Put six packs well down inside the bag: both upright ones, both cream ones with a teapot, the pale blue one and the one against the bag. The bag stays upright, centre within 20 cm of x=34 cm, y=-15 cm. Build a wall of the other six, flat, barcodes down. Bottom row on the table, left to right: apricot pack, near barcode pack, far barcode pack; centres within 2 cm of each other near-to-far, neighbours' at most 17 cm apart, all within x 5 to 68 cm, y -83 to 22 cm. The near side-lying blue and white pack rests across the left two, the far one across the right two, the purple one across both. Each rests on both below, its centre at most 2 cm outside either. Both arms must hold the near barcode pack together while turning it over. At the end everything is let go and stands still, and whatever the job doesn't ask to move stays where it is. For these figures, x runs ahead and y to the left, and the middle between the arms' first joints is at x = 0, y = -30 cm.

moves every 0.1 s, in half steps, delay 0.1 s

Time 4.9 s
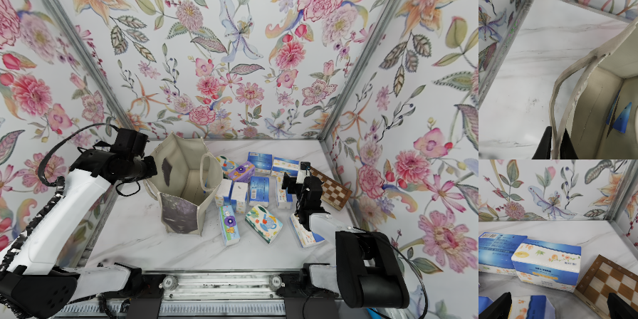C550 R561660365504533594600500496095 L413629345480582553593500536010

L502504501498500499504
L502504501
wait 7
L501500498497502501500
L504496496495506502500
L491484504496508500500
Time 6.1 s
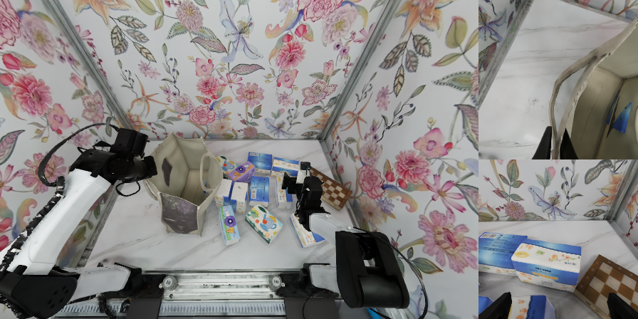C550 R561660365504533594600500496095 L413629346480582553593500536010

L478472513498510499500
L452474521498510499500
L432476524501508498500
L418478526504506502500
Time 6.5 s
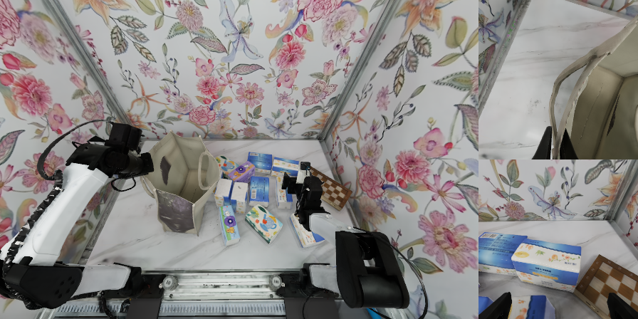C550 R561660365504533594600500496095 L408629348483585550594499533010

L414480529505508503500
L415480531507510504500
L412478532509510504500
L411476530509510504500
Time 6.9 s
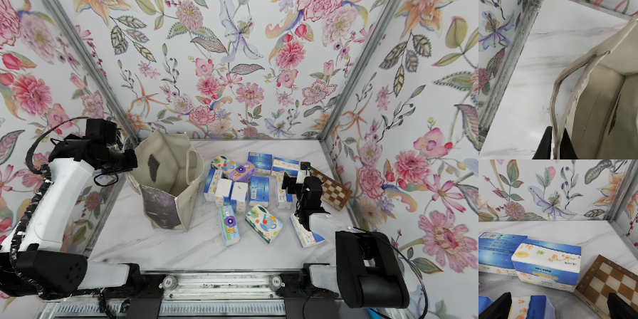C550 R561660365504533594600500496095 L393629352484586549594498534009

L408474528511508505500
L411472527513506506500
L413474526513502509500
L434484521513502509500
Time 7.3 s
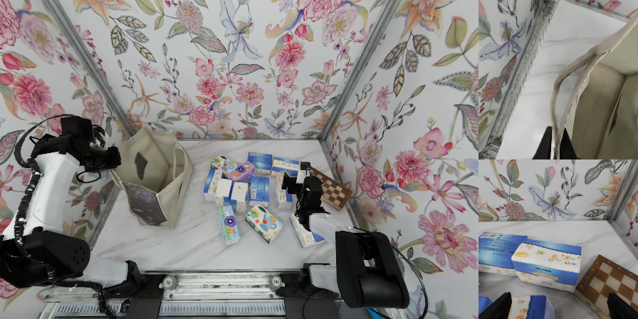C550 R561660365504533594600500496095 L378630354483586549594499534009

L452494516512502508500
L472496511510502507500
L487500509507502504500
L493498505505502503500
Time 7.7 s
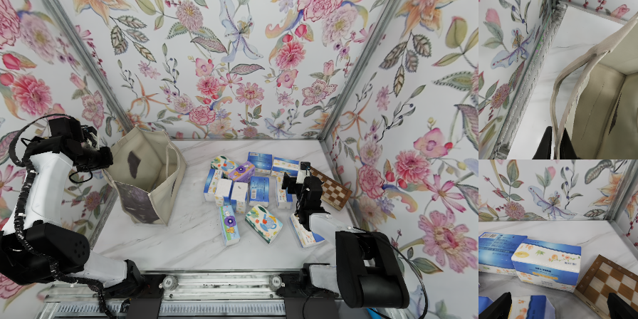C550 R561660365504533594600500496095 L373631355482585550594499534009

L493498505505502503500
L493498505505502503500
L493496505505502503500
L493496505505502503540
L493496505505502503540
L495494502504500504529
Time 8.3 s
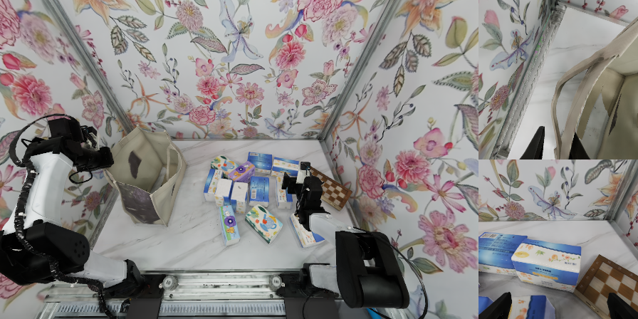C550 R561660365504533594600500496095 L372632356483584551594499533047

L498490499503500504507
L499490497
L500488496
L500488496
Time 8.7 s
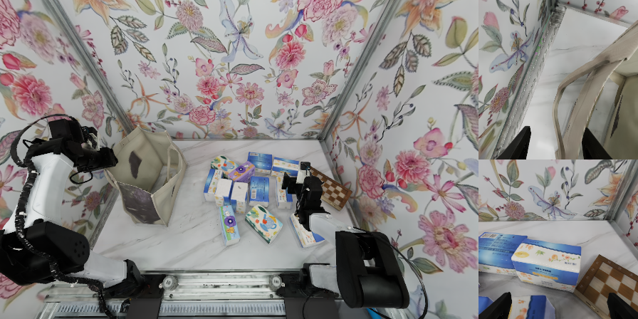C550 R561660365504533594600500496095 L372632356483583552594499533053

L500488496
L500488496
L502490496
L501492498
L501494498
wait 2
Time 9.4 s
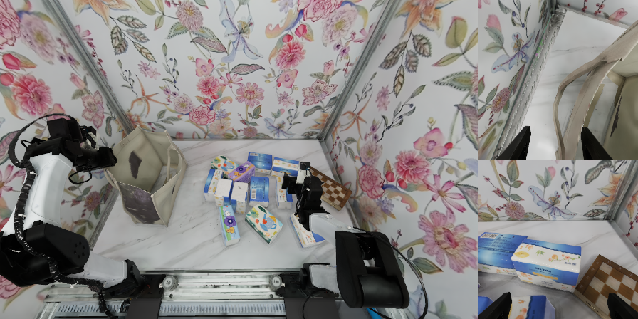C550 R561660365504533594600500496095 L372630356482583553594499533053

hold
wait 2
R479516492489484495500 L504496491496500498500
R458534486479468489500 L507492481493500496500
R428530478472446484500 L511470474493500496500
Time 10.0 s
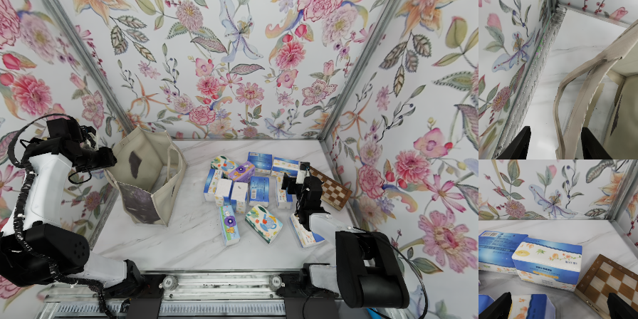C550 R560663364500537593600498501095 L372629355482584552594500533053

R407514476472430479500 L512454472493500496500
R392490471476418481500 L518438478498504495500
R380482463479410483500 L523436485502506492500
R375484447479404488500 L562444497506522487500
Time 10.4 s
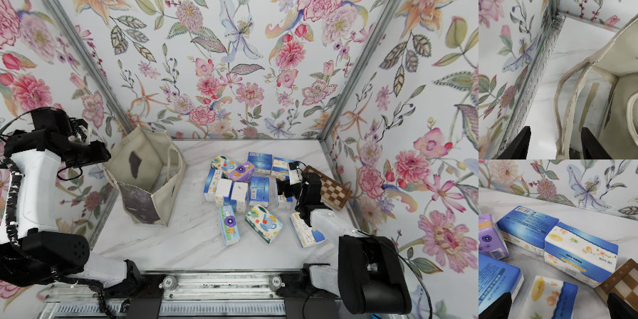C550 R547662363474548584594491534095 L373616352481581555594500533053

R375488433478402491500 L598450509511538483500
R376486421479402496500 L638462515513554478540
R378482413481402502500 L663460514520566474540
R384480406480402508500 L672452505524570474522
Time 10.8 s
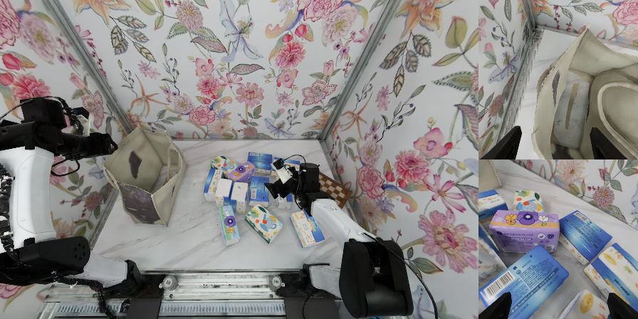C550 R531657356444554562569490572095 L389607354499577564599491513092

R390480403480404513500 L674446502529572474500
R397474415483414516500 L674444502531574473500
R401470424488424519500 L671444507533576474500
R420488440488442516500 L665448509535576475500
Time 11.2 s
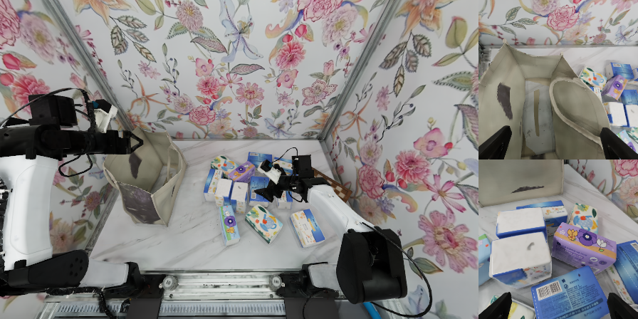C550 R516652348422554531535496594095 L415597352531565569595481476094

R440506450487460513500 L665448509535578475500
R465512462486476511500 L663446501538578474500
R478506471489484508500 L663442496540580473500
R487500478490490506500 L655452490537576476500
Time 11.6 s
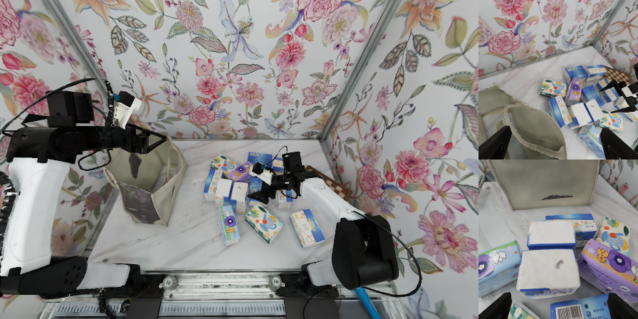C550 R509653344417552519521499598095 L440588351562548561577478440094

R490500479490492506500 L648460486533574478500
R489500481490492506500 L615478493524558483500
R489500481490492506500 L586496503515544487500
R492500485493494505500 L548506511508526493500
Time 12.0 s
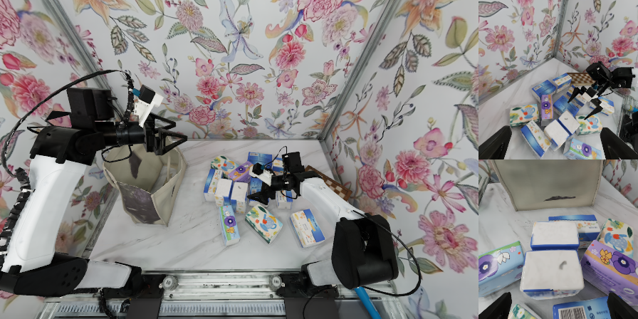C550 R509653343416551516519501598095 L458582347582534546553483417094

R494498490496496503500 L530512512504518496500
R497496496 L520516514502512496500
L517518515499510497500
L515522514496508498500
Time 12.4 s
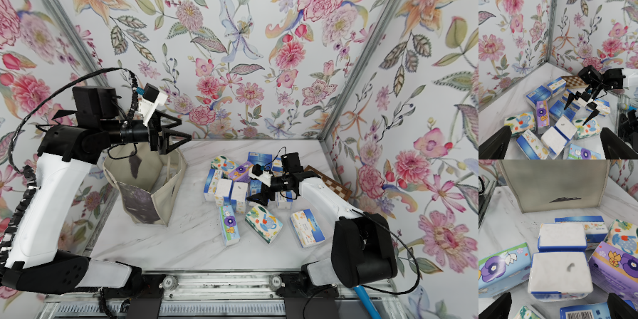C550 R508653341415550513517503598095 L460580347584532544550485415094

L515522514496508498500
L513522513496506498500
L509514509
L504504502
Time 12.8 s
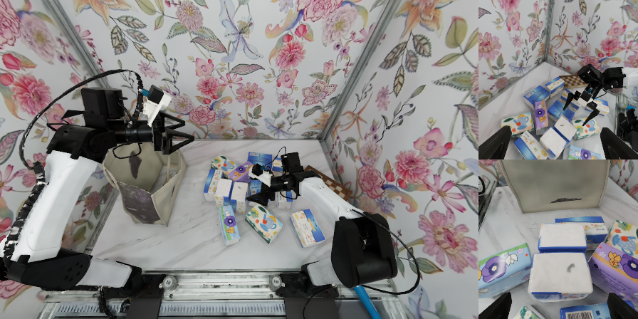C550 R508653341415550513517503598095 L462584349586532540547482414094

L501494498
L499496497
hold
hold
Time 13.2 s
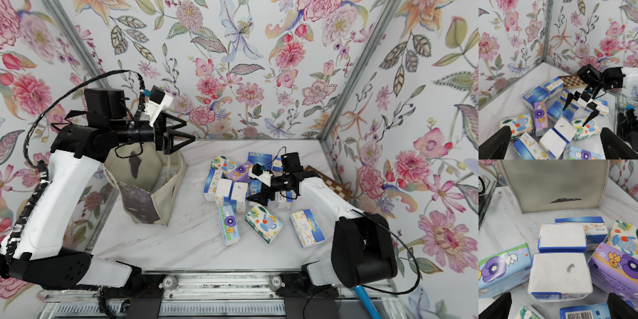C550 R508653342415550513517503598095 L462583349586532540547483413094

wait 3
R492504516506502501500
R485508530513504502500
R466540528511504501500
R453570519
R453590504496504498500
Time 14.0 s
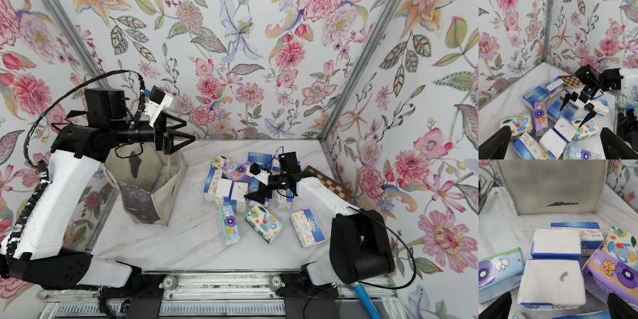C550 R503656344414548515516498599095 L462584349586532540547483413094

R461590503493504496500
R476560508497506496500
R485540508499506497500
R495522506501506498500
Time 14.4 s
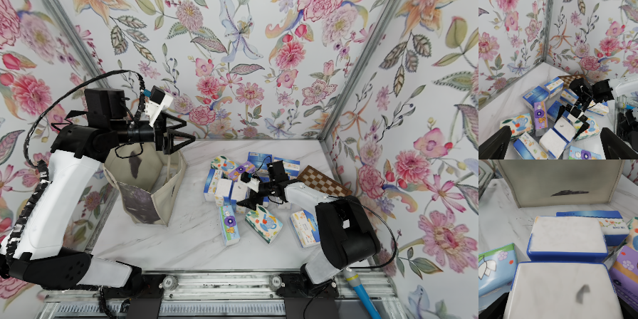C550 R497667343414550512515502599095 L462583349586532540547483413094

R500518504499506497500
R503518499497506496500
R504520497496504498500
R504520497495504497494
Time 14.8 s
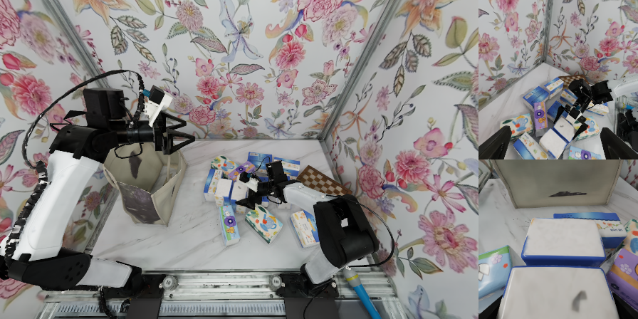C550 R497667344414549513515500599095 L462583349586531540547483413094

R504520496495504497494
R504516497497504496487
R501510498499502497487
R500502500500502500487
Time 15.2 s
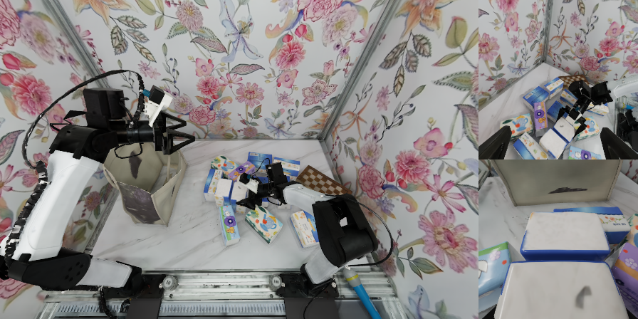C550 R497669344415550513516502599081 L462583349586531540547483413094

R500502500501502498487
R500502500501500498487
R501502498501500498487
R503502499501500498494
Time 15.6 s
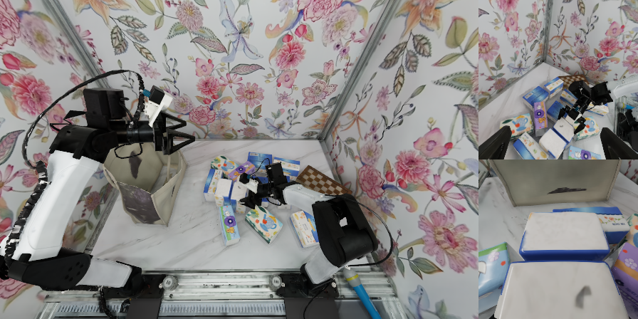C550 R497669344415550514517502599077 L462583349586531540547483413094

R503502499501500498494
R503502499500500500494
R503502499498500499504
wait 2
R504498493495500497500
R506494487488500496500
R506468487488500496500
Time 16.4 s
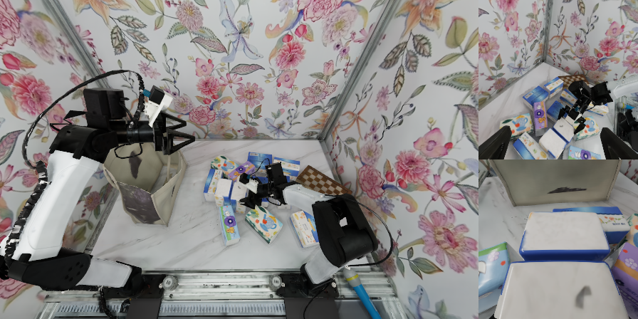C550 R497669343415550513517502599077 L462583349586531540547483413094

R505440489488502496500
R504416491489502499500
R502394496495502502500
R502378505495508506500
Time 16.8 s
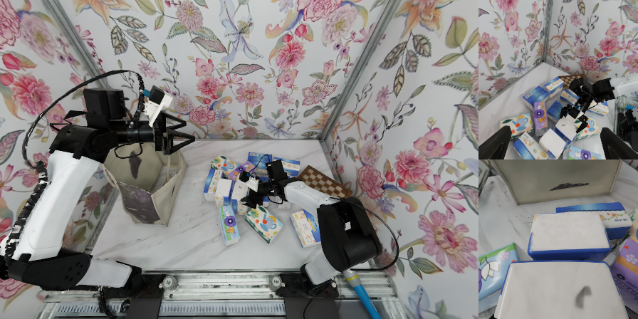C550 R498663342417555511518508598077 L462583349586532540547483413094

R506374510490516506500
R529384514478532509500
R547396519466548510500
R566406524457562514500
